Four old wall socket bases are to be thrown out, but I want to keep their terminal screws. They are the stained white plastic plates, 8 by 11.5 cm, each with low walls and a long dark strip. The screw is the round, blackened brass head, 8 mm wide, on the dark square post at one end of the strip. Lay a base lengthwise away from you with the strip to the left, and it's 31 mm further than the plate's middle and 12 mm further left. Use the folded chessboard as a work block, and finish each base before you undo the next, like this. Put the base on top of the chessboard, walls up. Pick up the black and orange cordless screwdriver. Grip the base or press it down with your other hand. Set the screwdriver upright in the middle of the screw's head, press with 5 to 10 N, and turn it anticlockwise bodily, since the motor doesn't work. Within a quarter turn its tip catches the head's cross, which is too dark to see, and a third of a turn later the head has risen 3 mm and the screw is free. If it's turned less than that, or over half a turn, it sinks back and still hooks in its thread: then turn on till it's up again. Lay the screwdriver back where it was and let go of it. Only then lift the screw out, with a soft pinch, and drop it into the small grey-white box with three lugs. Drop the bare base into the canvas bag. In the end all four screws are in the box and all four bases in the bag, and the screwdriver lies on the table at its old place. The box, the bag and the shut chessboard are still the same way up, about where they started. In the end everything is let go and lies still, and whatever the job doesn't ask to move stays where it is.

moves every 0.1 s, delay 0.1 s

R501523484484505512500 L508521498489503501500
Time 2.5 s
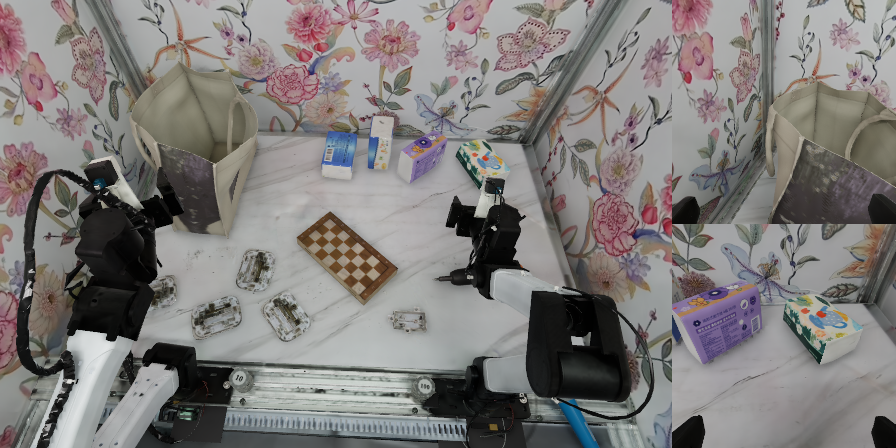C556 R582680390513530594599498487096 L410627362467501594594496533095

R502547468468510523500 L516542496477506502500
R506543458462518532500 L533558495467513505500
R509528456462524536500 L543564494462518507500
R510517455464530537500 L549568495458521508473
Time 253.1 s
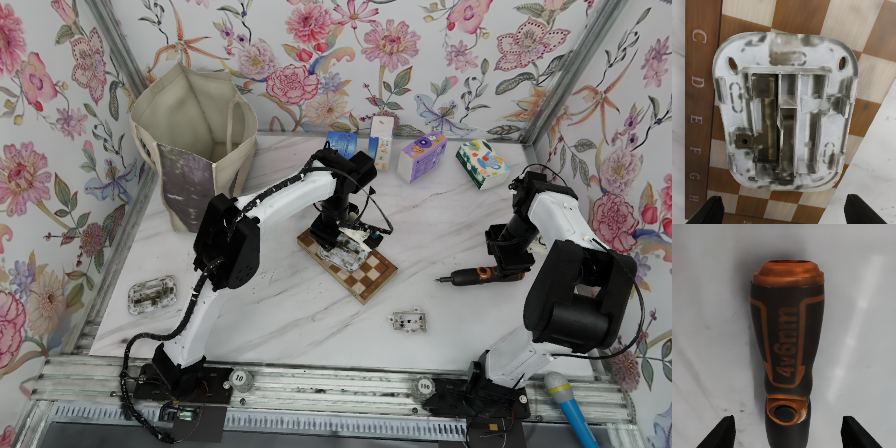C556 R593699356499600499510499401061 L500701371501600500449500414068

L502514502
L502509503
L503507504
L502508503
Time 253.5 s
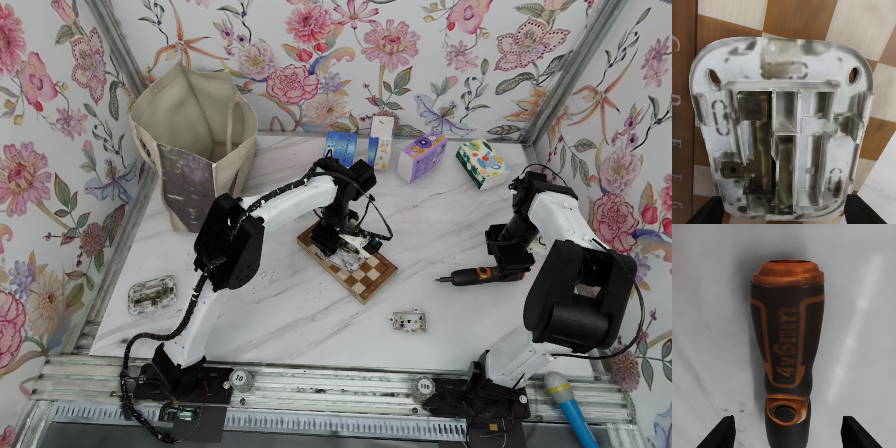C556 R593699356499600499510499401061 L500705371501600500449501414068

L501509502
L500510501
L499511500
L499511500500500501500
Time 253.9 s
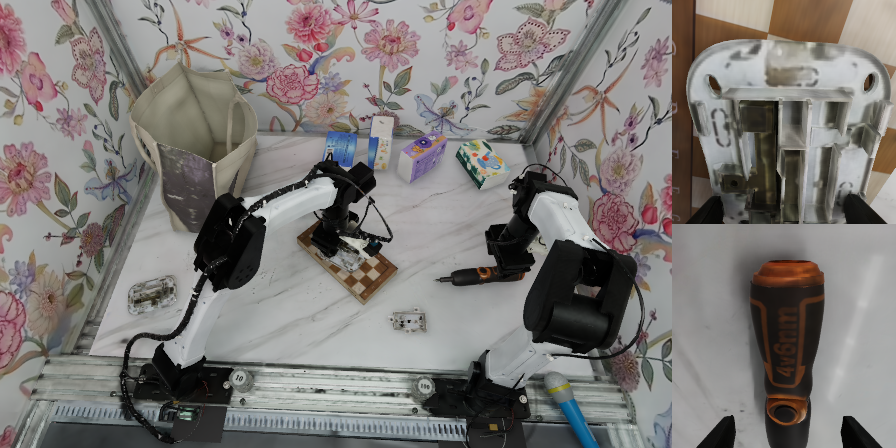C556 R593699356499600499510499401061 L500707372502600501449502414068

L499511500
L499513499
L499513499
L498514499499500502500
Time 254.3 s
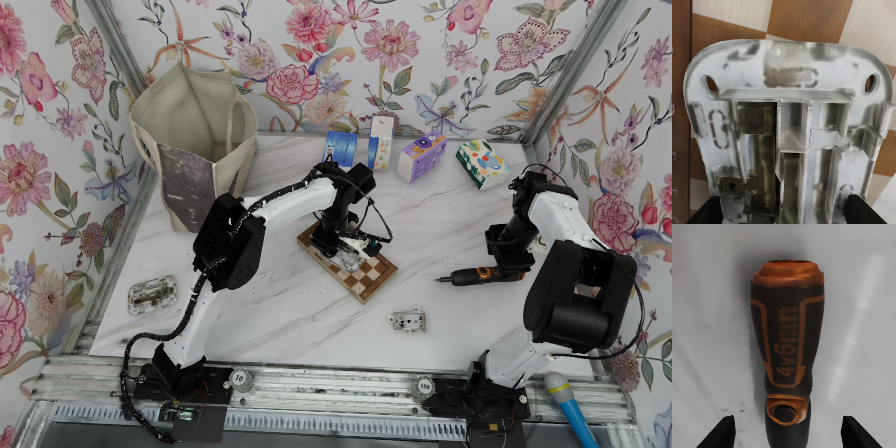C556 R593699356499600499510499401061 L500707372503600501449503414068

L498513499498501502460
L498513499498501502460
L499512500499500502460
L498512499498500502460
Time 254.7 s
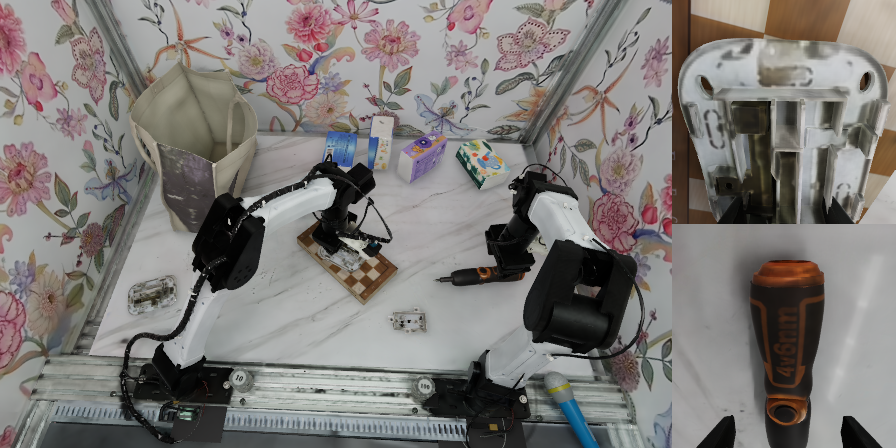C556 R593699356499600499510499401061 L500707371503600501448502414042

L497511497498500503460
L495510496497500503460
L493503494496500504490
L491496492495500505490
L493483493496500504490
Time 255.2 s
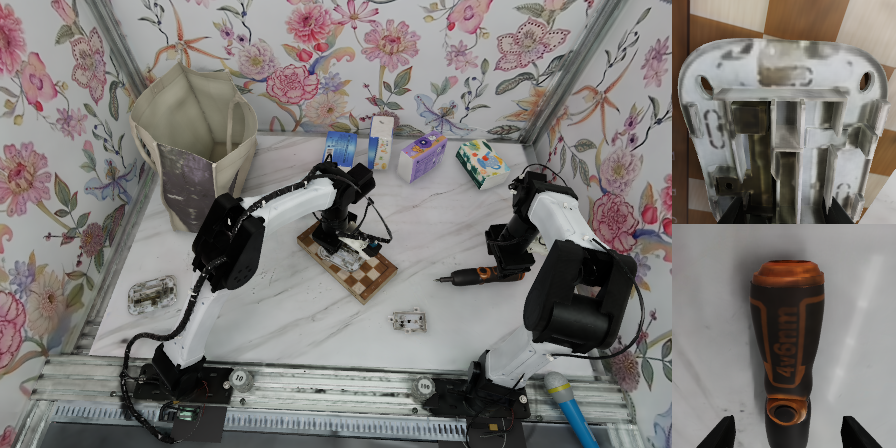C556 R593699356499600499510499401061 L500707371502600500448501414042

L497471498
L500470501500500501490
L500475502500500500490
L496490498
